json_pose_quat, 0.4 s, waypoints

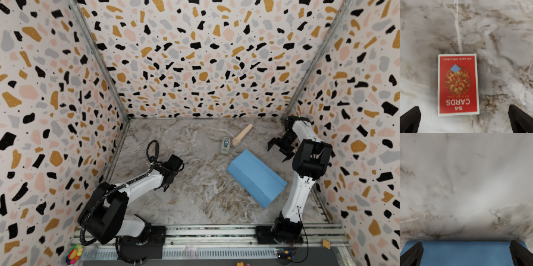R 387 -391 74, -12 16 -98, -76 -65 -1, 93. L 265 252 63, 45 34 -83, 65 -76 4, 94. Camera -123 59 882, 64 -1 -77, -1 -100 1
{"right": {"position": [0.387, -0.391, 0.074], "rotation": [0.047, -0.903, 0.418, 0.091], "gripper": 0.093}, "left": {"position": [0.265, 0.252, 0.063], "rotation": [0.082, -0.895, -0.338, -0.281], "gripper": 0.094}}

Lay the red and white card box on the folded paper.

{"right": {"gripper": 0.094}, "left": {"position": [0.283, 0.271, 0.025], "rotation": [0.090, -0.896, -0.337, -0.274]}}
